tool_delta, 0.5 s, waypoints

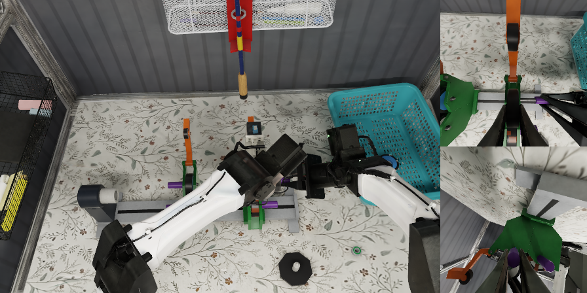R 105 806 395, -74 63 22, 1 34 -94, 17. L 29 746 389, -2 82 56, 100 1 2, 18. Camera 924, -6 85 53, 100 7 0

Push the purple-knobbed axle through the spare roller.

R500500500500501500495 L490496515500500500498
